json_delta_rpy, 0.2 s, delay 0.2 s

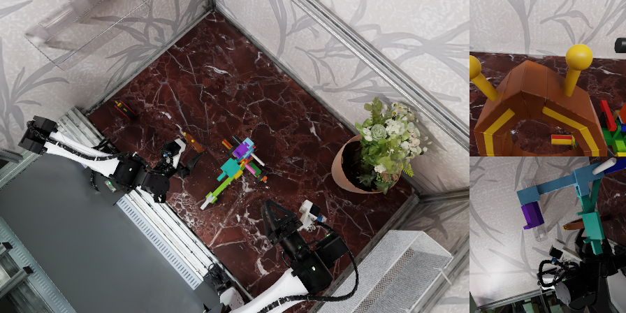R 269 -182 356, 19 97 -14, -27 -9 -96, 46. L 248 112 213, 97 2 -23, 3 -100 5, 67. Camera 179 -152 1166, 15 15 -98, 71 -70 0

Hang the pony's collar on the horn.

{"left": {"position": {"x": -4.3, "y": -30.3, "z": 32.2}, "rotation": {"roll": 0.1, "pitch": -0.6, "yaw": -0.7}, "grip": 0.28}}
